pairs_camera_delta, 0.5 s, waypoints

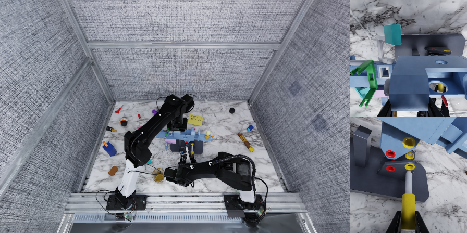R 97 237 859, 30 -40 87, 89 -21 -41, 16. L 12 78 818, 2 54 84, 99 8 -7, 39. Camera 878, 0 -63 -78

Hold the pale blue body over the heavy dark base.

R: position x=+0 y=-3 z=-2 rotation rx=+2.0 ry=+1.4 rz=-1.6 grip=-16 | L: position x=+0 y=+0 z=-2 rotation rx=+0.1 ry=+0.2 rz=+0.0 grip=-14
